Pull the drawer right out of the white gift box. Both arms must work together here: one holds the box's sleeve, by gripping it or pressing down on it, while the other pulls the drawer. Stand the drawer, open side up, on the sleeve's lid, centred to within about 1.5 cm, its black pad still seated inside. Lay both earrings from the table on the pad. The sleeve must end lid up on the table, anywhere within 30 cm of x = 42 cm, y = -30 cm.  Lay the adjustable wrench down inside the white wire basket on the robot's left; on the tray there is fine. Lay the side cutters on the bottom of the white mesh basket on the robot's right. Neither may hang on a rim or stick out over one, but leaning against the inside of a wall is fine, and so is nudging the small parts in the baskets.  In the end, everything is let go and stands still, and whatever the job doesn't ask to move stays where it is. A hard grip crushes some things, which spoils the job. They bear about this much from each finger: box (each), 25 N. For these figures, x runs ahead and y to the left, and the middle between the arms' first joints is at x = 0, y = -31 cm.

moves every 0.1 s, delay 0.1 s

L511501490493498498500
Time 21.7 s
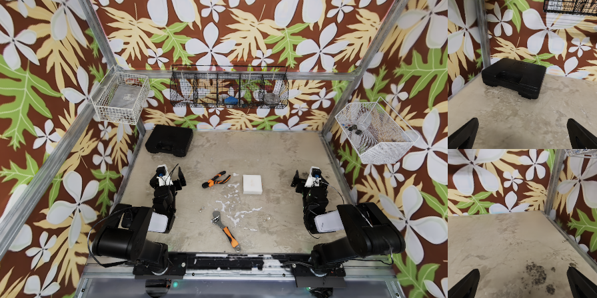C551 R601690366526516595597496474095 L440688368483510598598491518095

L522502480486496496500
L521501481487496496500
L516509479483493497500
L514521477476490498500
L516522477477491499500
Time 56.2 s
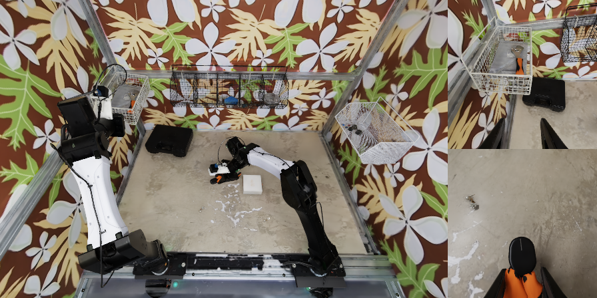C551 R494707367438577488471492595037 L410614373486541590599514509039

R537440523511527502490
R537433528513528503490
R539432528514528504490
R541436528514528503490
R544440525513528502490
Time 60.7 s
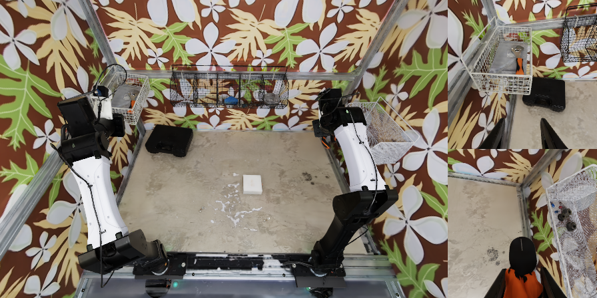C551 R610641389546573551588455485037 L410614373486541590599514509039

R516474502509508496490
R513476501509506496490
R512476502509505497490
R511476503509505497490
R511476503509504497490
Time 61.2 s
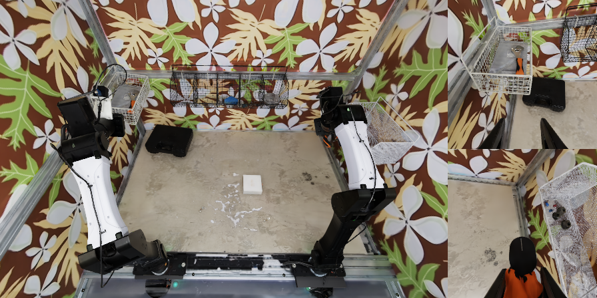C551 R612640389549572549587454481037 L410614373486541590599514509039

R510476503509504497490
R509479502508504497490
R506483503507503498490
R503489503505501499490
R501494502503500500490
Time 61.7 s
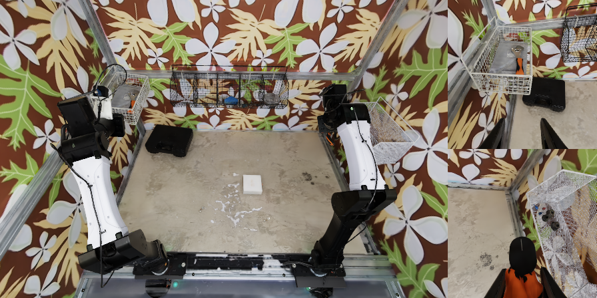C551 R614635389553568551585453476037 L410614373486541590599514509039

R500497501
R499498500
hold
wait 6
R514499502502498503490
R528498505504496506490
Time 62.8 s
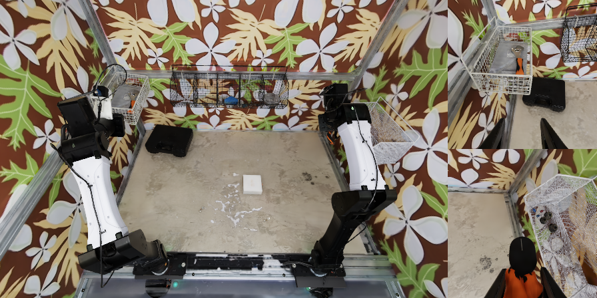C551 R615634390552567552585454475037 L410614373486541590599514509039

R539498507506495508490
R540499507506493509490
R533499510507490510490
R528499513507488511490
R528503514507488511490
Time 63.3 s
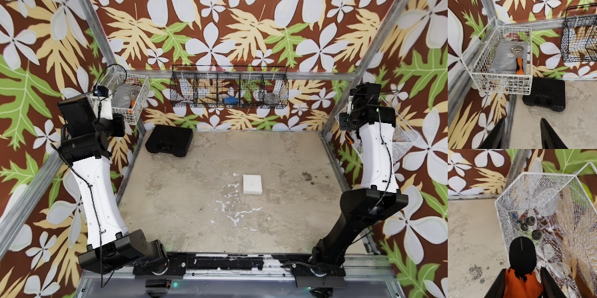C551 R634633390547568556588463471037 L410614373486541590599514509039

R529506515507487511490
R523509518506488510490
R521521517499490509490
R520530515493492508490
R510528511492493507490
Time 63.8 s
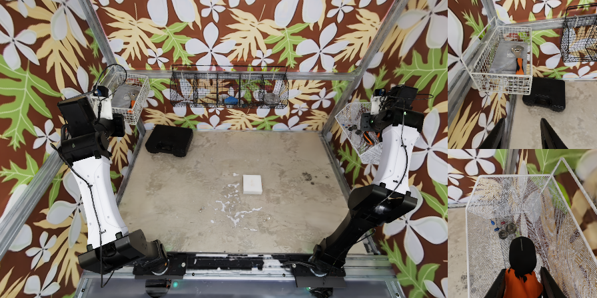C551 R650633391539568562592472473037 L410614373486541590599514509039

R507536503489494507490
R507538496488495507490
R507533496489496506490
R505532497491497507490
R500532498493496507490
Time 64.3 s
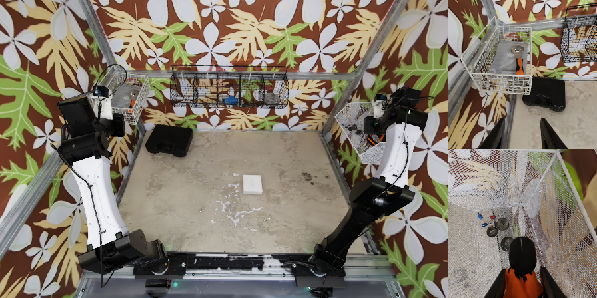C551 R657642391535575556594473477037 L410614373486541590599514509039

R495531497494496508490
R494531496495496507490
R494520496498496506490
R494507498501497504490
R493499498503497503490
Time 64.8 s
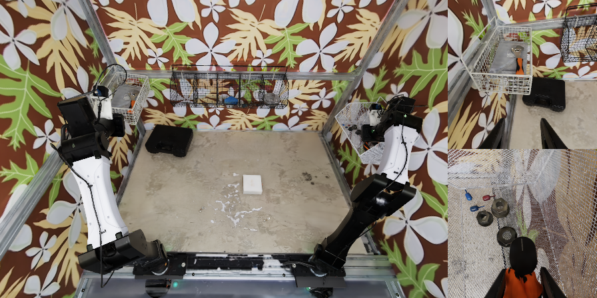C551 R658653389530582549595477480036 L410614373486541590599514509039

R492501497502497503490
R492505496501497504490
R493506496501497504490
R493505497501497503490
R493502497502497503490
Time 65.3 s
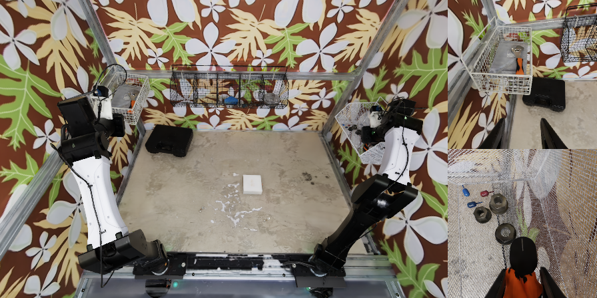C551 R658655388529582549595478480036 L410614373486541590599514509039

R492499499502497503490
R492498499502497503490
R492499499502497503490
R492499499502497503490
R493499499501497502490
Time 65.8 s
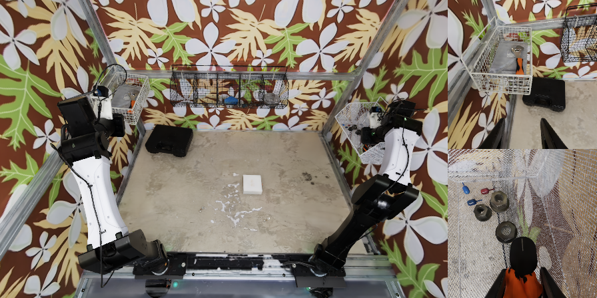C551 R657655388528582551596479481036 L410614373486541590599514509039

R495498500
R498500500
hold
hold
hold
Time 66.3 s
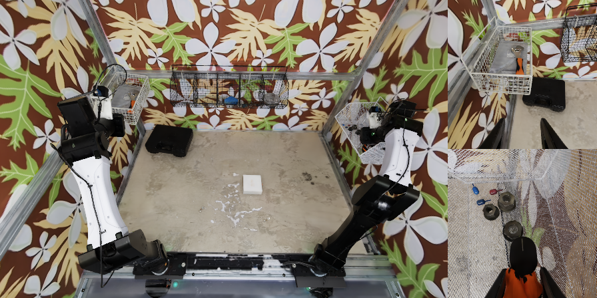C551 R656654388526581552596480482036 L410614373486541590599514509039

hold
R500501499500501500522
R500501499500500500522
R500500499500500500521
R500504499
R500509500497500502500
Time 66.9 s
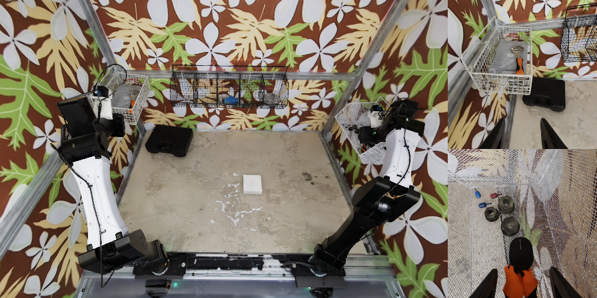C551 R656652388527580554596479482057 L410614373486541590599514509039

R500511500497500502500
R500510500497500502500
R498503502498501501500 L513508499498503500468
R496496503499501500500 L526516498496506500468
R494488505500501498500 L536524497495509500484
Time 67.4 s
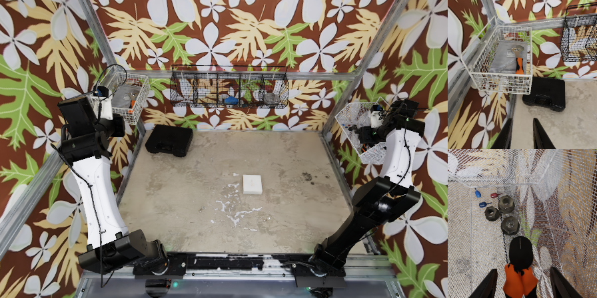C551 R656651387527580554596479482057 L412616373487543589599514508006

R497489504 L530516496497507500500
R493489505499502498500 L529513495498507501500
R490492505498503497500 L531514495498507501500
R488490505499503497500 L538520496497508501500
R490495503498503497500 L528513497499506501500
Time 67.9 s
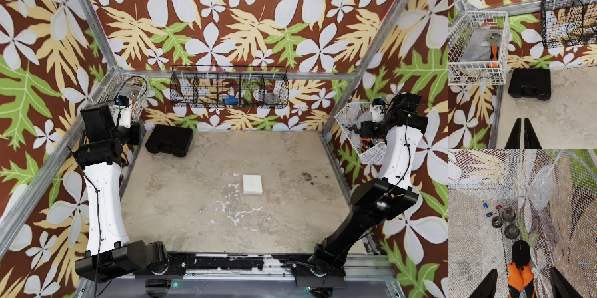C551 R653644389530577556595476482057 L426626372498550587599513495006

R484490502499504495500 L526511498500505501500
R476484501500505492500 L528512498501505501500
R467476501501506490500 L535517497500507501500
R474476498502506491500 L527511498501505500500
R475476493502507493500 L525510499501504500500
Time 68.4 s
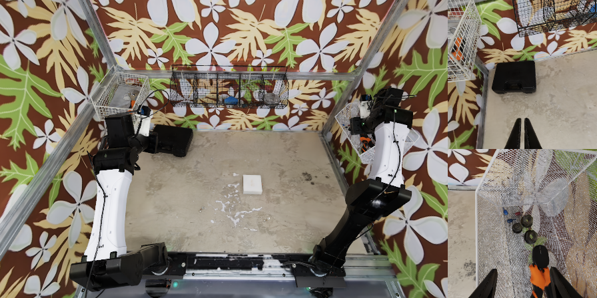C551 R641641393535576556594469483057 L438634370507554584598514483006

R473478490502507494500 L527511500501504499500
R466479489502507494500 L535517498500505499500
R471481491502505495500 L527511499500504499500
R470487490501505497500 L525511499501503499500
R471494489500506498500 L526511499501503499500
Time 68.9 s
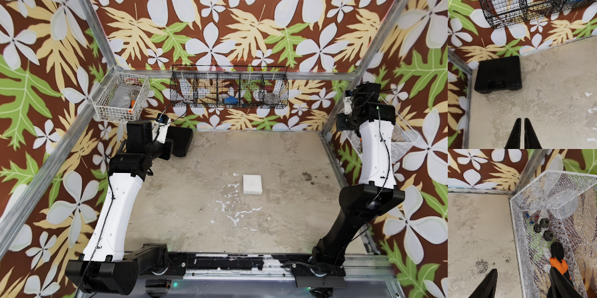C551 R628637393538573556592465482057 L449641370512557581596513476006

R466497489499507498500 L533519498500504499500
R471497489500505499500 L526513499500504499500
R476498488500503499500 L525512499501503499500
R482500487500502500500 L527512500501503498500
R481500487501500500500 L535519499500504498500
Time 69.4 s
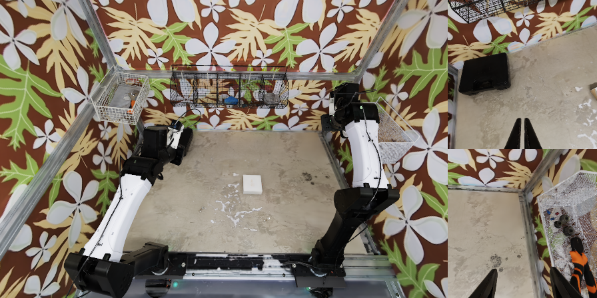C551 R616639392538575554592465483057 L459649369517560578594513469006

R484497491 L526513499500503498500
R486498493503496500500 L525514501500503498500
R490499496504494502500 L527517503500503499500
R489503495504490503500 L535525502498504499500
R491498498504491502500 L527520501498503499500
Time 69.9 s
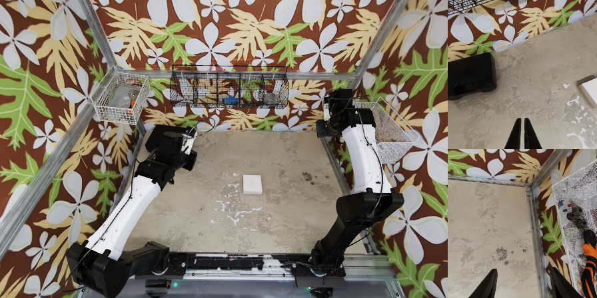C551 R610643388534577554594467489057 L471656367524562575592511461006

R488499499505489503500 L525519502499503498500
R488501500505487503500 L527518502500503498500
R486507497504485504500 L535524501499504498500
R488501499505488503500 L529519501498504499500
R486500500506487503500 L527519501499503499500
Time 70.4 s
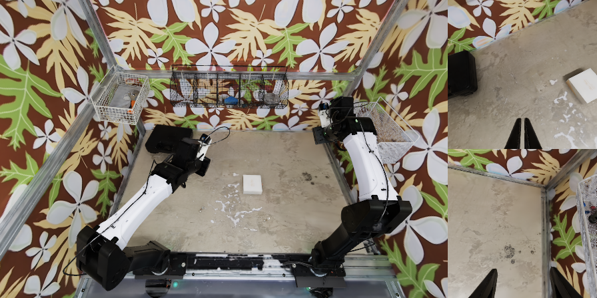C551 R606648385520579557596472504057 L485667366530566569588509453006

R485502500506486504500 L528518502499503498500
R483507497505484504500 L535524500499505498500
R487503499505487503500 L528521500498504498500
R485503500505487504537 L527521500498504498500
R483504500505485504537 L529520501499504498500
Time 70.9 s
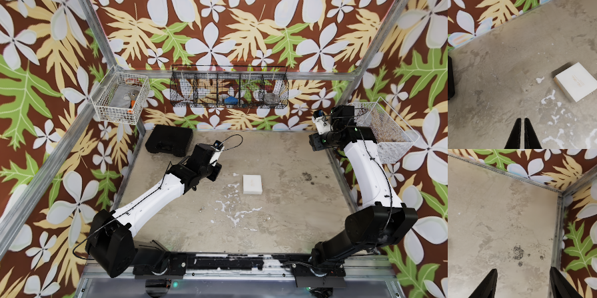C551 R601653384507579561596477519075 L494675366534568565585508448006

R481509497504483505520 L537525499498506498500
R485505498504487503500 L529522498498505499500
R484505498505487504500 L528521498498504498500
R482506497505485504500 L530521499498505497500
R480510495505483505500 L537527498497506497500
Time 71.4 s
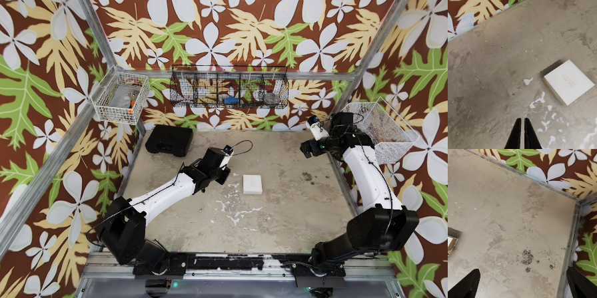C551 R596659382494579561593482532094 L504683365538570561581506442006

R484505497505487504500 L529523497497505498500
R483506497505486504500 L529521497497506498500
R482507497505485504500 L532519498498507497500
R480512494504483505500 L539525497497508497500
R484507496504487504500 L533518497498507497500
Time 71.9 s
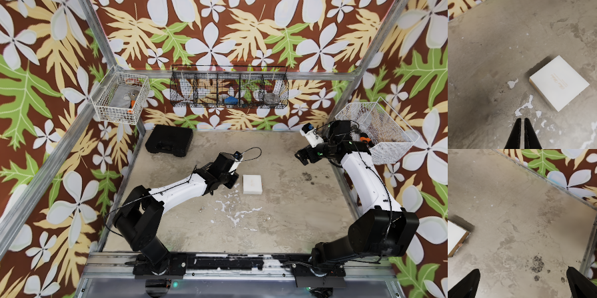C551 R590666380480578559587487547094 L513694364541574554577504436006

R483508496504486505500 L534513499498507496500
R482509496505485505500 L537510502499507494500
R479514493504483506500 L543516502499509494500
R483509494504486504500 L535514499498507495500
R479512493504483506500 L523505499499505496500
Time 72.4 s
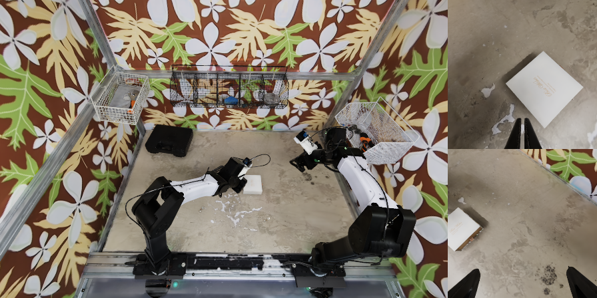C551 R584674377465576554578492562094 L525707363545577545571500429006

R476518492504479507500 L515493501501503496500
R479517493503483506500 L513488503502502495500
R477523492502481507500 L511490502502502496500
R474528492502478508500 L510492501501502497500
R478525493501482506500 L509493501501501497500
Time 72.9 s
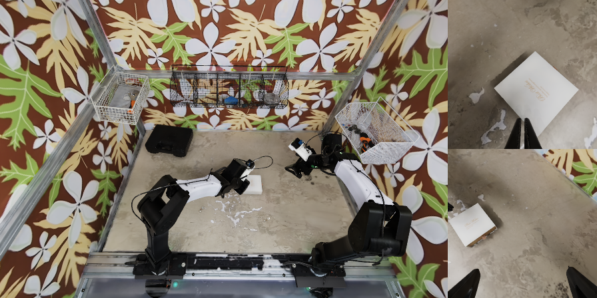C551 R578679375451572549566493575094 L527706363547576545570499428006

R476529490500480507500 L507496500
R474529489501478508500 L503500499
R479523491501482507500 L500502499
R476528488499480508500 L499503500
R473528486500477508500 L499503500
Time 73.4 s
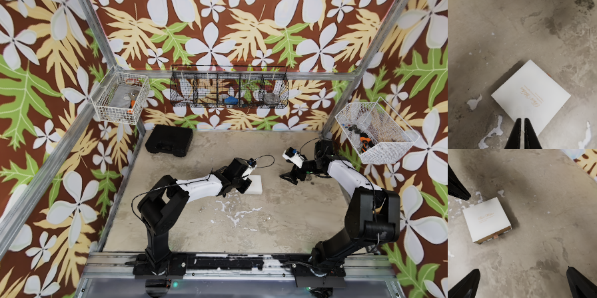C551 R572690373438569537549497587094 L529704363550574545569498427006

R476523488500481508500 L499502500
R477524487499481508500 L499502500
R479520487500482508500
R479521486499482508500
R482515488498486506500
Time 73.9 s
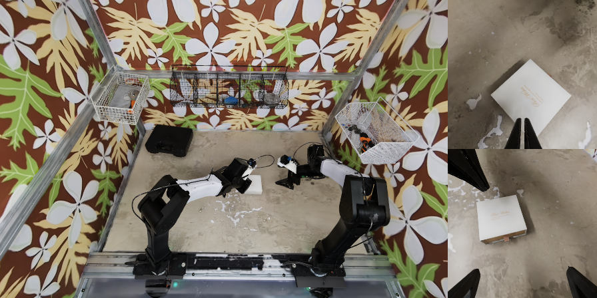C551 R565700370427565524529497596094 L529705363550574545569498428006

R484509490499487506500
R486505493499488506500
R487506493498489506500
R487509490496490506500
R487508488495491505500
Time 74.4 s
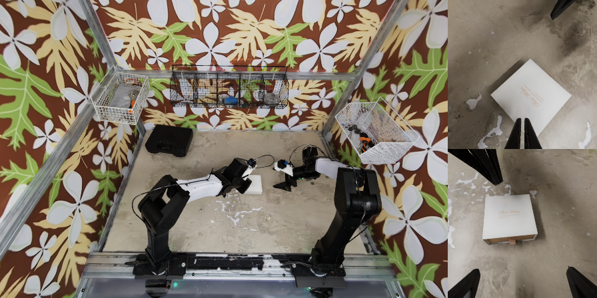C551 R562705369423562515516495599094 L529705363550574545569498428006

R487506489495492505500
R488506490495492505500
R489505491495493505500
R490504491495495505500
R491501491495497504500
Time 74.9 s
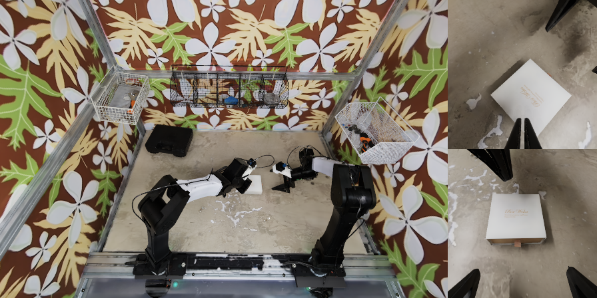C551 R560708368421561509508495600094 L529705363550574545569498428006

R492499491494498504500
R492500491494498504500
R493500492494498504500
R493500492494498504500
R494500493494499503500
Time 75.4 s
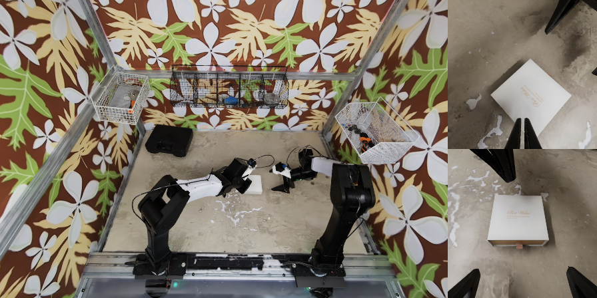C551 R559708368420559508507496600094 L529705363550574545569498428006

R496499495496499502500
R498499497
hold
hold
hold
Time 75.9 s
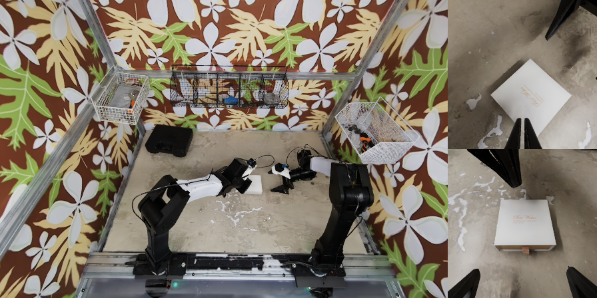C551 R557708366418557504505500600094 L529705363550574545569498428006

hold
hold
R495508502501500499460 L504508504
R489515503500500499460 L509515508500501501500
R485521504500500499460 L512519511
R485524503500501499474 L514516513501502499500
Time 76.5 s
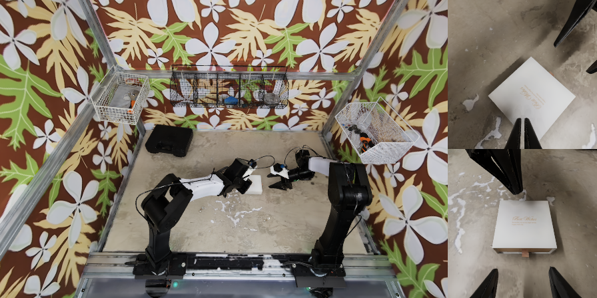C551 R555710367418557503504500600051 L530709364548576544569498428006

R490523502500502499484 L511508511503502498500
R495520502 L510502509504502497500
R497516502 L508500505504502497500
R497513501 L507502504503502497500
R494511500 L505505503503502498500
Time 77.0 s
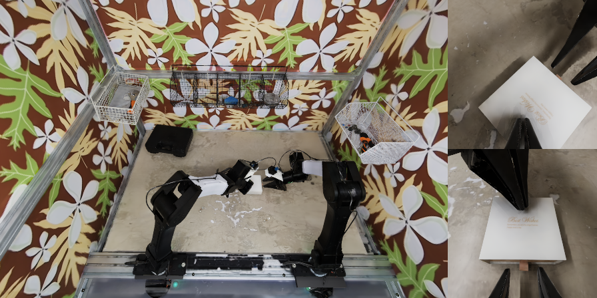C551 R551716367418557504504500600031 L532714366548576543569498427006

R492510499 L504508502502502498500
R495509499 L498515497499501501500
R499508498 L493521493497501504500
R501508498 L489525490495501506500
R501508498 L489526490495501506500
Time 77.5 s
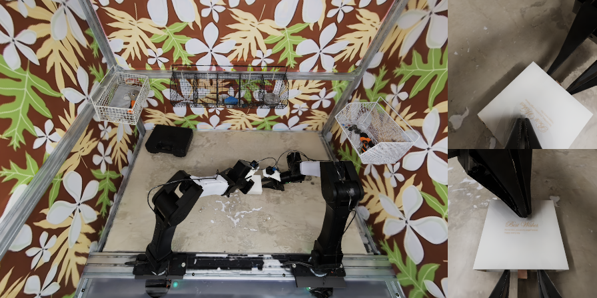C551 R549717368418557504504499600031 L533714367549575545569498427006

R501508498 L487529488494501507500
R501508498 L485532487493501508500
R501507498 L483534485492500509500
R501505498 L482536484492500510500
R501504498 L480538483491500511500
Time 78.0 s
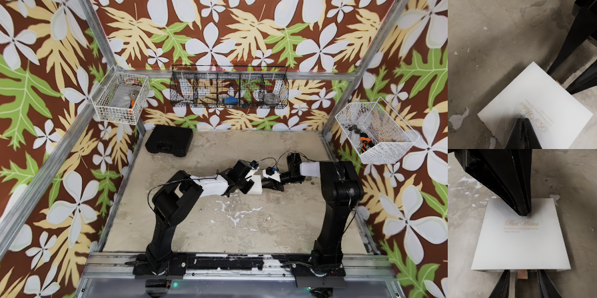C551 R549718368418557505505499600030 L533714367549575545569498427006

R501503498 L479541482490500511500
R501502499 L478543481489500512500
L478542481489500512500
L478542481489500512500
L478542481489500512500
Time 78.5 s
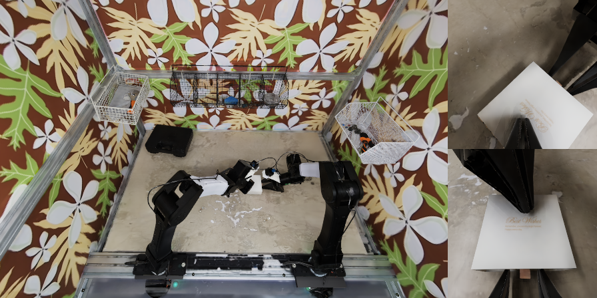C551 R549719367419558504505500600030 L533714367549575545569498427006

L478542481489500512500
L478542481489500512500
L478542481489500512500
L478542481489500512500
L478542481489500512500
R500499500500500500495 L478542481489500512500
R500499500500500500495 L478542481489500512500
R500499500500500500491 L478542481489500512500
R500499500500500500491 L478542481489500512500
R500499500500500500492 L478542481489500512500
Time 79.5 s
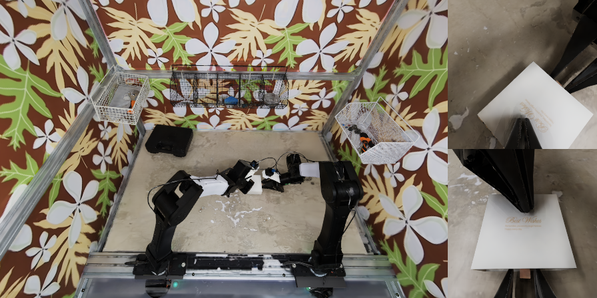C551 R549719367419558504505500600019 L533714367549575545569498427006

L478542481489500512500
L478542481489500512500
L478542481489500512500
L478542481489500512500
L478542481489500512500
R500499501500500500495 L478542481489500512500
R500499501500500501495 L478542481489500512500
R500499501500500500494 L478542481489500512500
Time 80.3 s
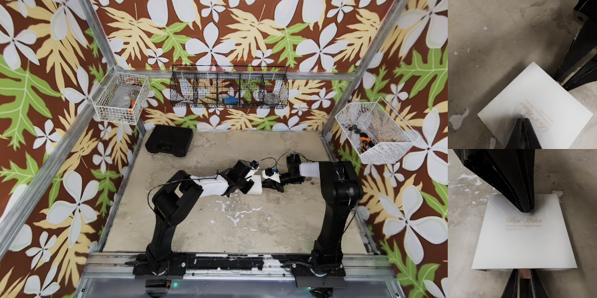C551 R549719367419558504505500600013 L533714367549575545569498427006

L478542481489500512500
L478542481489500512500
L478542481489500512500
L478542481489500512500
R503500499 L478542481489500512500
R507502499 L478542481489500512500
R510502499 L478542481489500512500
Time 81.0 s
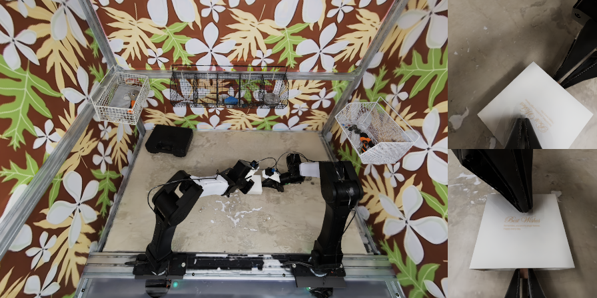C551 R549719368419559505505499600009 L533714367549575545569498427006

R512503498 L478542481489500512500
R519503498 L478542481489500512500
R524503498 L478542481489500512500
R525503498 L478541481490500512500
R523503499501500499500 L478541482490500512500
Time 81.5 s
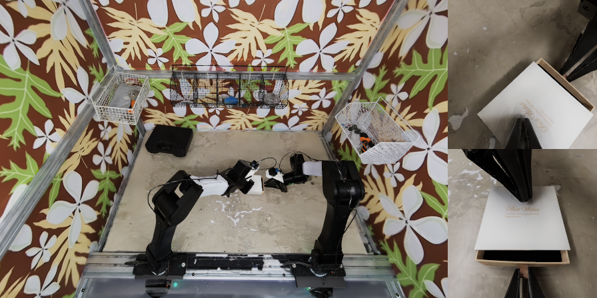C551 R554719367419559504505501600009 L533714367549575544568498427006

R523503499 L478541482490500512500
R524503499 L478541481490500512500
R527504499 L478541481490500512500
R529504499 L478541481490500512500
R519504499 L477541481490500512500
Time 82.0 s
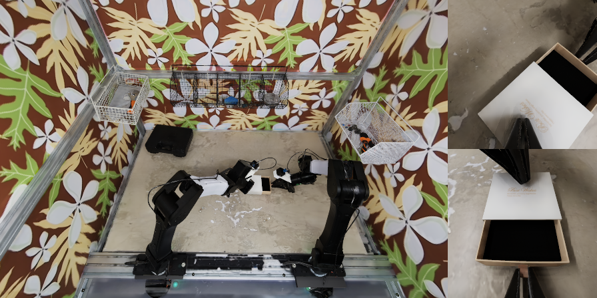C551 R564719367419559505507501600009 L533714367550575545568498427006

R515503499501498498500 L477541481490500512500
R514503499501498498500 L477541481489500512500
R515503500501498498500 L477542481489500512500
R514505500 L477542481489500512500
R512505500 L478541481490500512500
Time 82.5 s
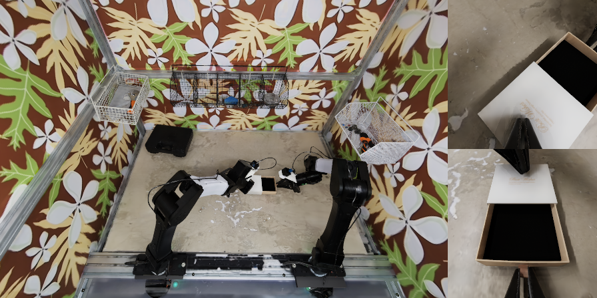C551 R569718367419559504506501600009 L533714367550575545568498427006

R510505499 L478541481490500512500
R511504500 L478541481490500512500
R512504500 L477541481489500512500
R513505500 L477541481489500512500
R510505500 L477541481489500512500
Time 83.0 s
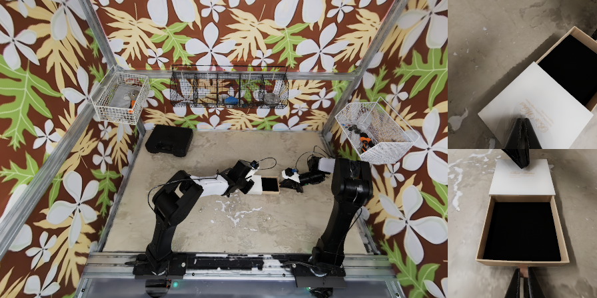C551 R573718366420559504506501600009 L533714367550575545568498427006

R506505499 L478541481490500512500
R503504499 L478541481490500512500
R503504500 L478541482490500512500
R503504500 L478541481490500512500
R503504500 L478541481490500512500
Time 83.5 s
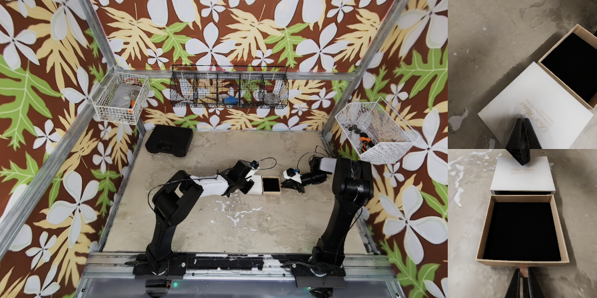C551 R574719366420560504505501600009 L533714367550575545568498427006

R502503500 L477541481490500512500
R502503500 L477541481489500512500
R502503500 L477542481489500512500
R502503500 L477541481489500512500
R501502500 L478541481490500512500
L478541481490500512500
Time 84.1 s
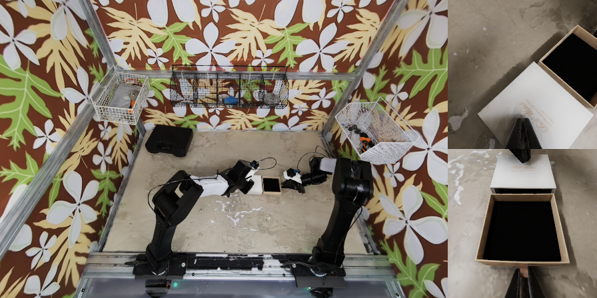C551 R574719366420560504505501600009 L533714367550575545568498427006

L478541481490500512500
R501501501501500498515 L477541481490500512500
R501501501501500498515 L477541481489500512500
R500500501501500499509 L477541481489500512500
R499498501 L477541481489500512500
R498498500 L478541481490500512500
